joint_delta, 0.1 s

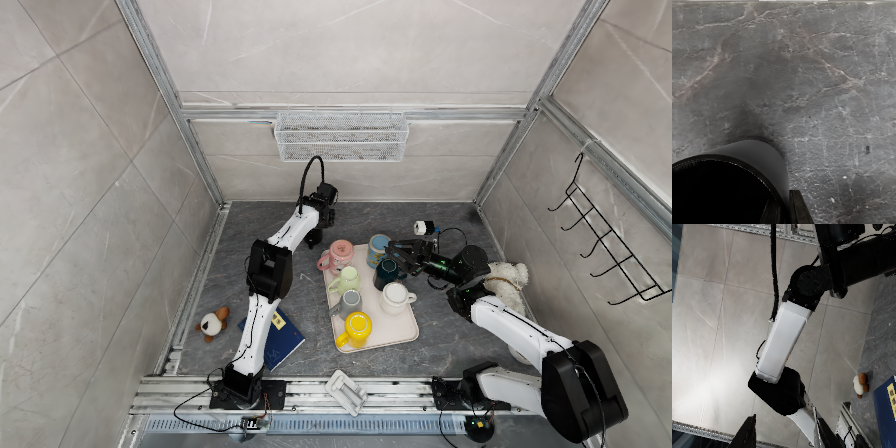R joints 18 70 34 46 -50 88, 290 -82 304, 37 92 11, 19 4 -98, 35. L joints -21 138 125 -49 -11 -18, 556 122 93, 51 1 -86, 0 -100 -1, 7. Camera -116 68 891, 64 0 -77, 0 -100 0

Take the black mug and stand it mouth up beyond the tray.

R500500500500500500499 L500500500499500500493
